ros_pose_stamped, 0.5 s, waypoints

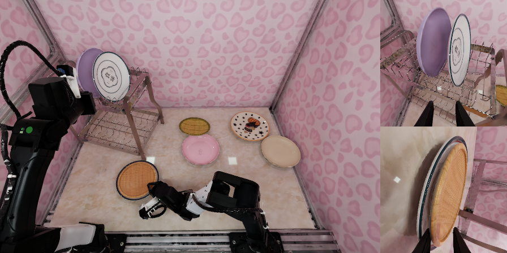R 213 121 44, 57 68 -47, 26 39 88, 26. L 365 297 449, 93 11 -36, 11 -99 0, 30. Camera -130 -52 873, 64 0 -77, -1 -100 -1
right_pose: {position: {x: 0.2133, y: 0.1214, z: 0.0441}, orientation: {x: 0.270, y: 0.813, z: 0.480, w: 0.191}}
right_gripper: {position: 0.0257}
left_pose: {position: {x: 0.3653, y: 0.2965, z: 0.4489}, orientation: {x: -0.824, y: -0.046, z: -0.563, w: 0.033}}
left_gripper: {position: 0.0296}

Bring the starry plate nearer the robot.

right_pose: {position: {x: 0.1889, y: 0.0857, z: 0.0961}, orientation: {x: 0.271, y: 0.814, z: 0.477, w: 0.190}}
right_gripper: {position: 0.0264}
left_pose: {position: {x: 0.3646, y: 0.2966, z: 0.4487}, orientation: {x: -0.825, y: -0.049, z: -0.563, w: 0.032}}
left_gripper: {position: 0.0300}
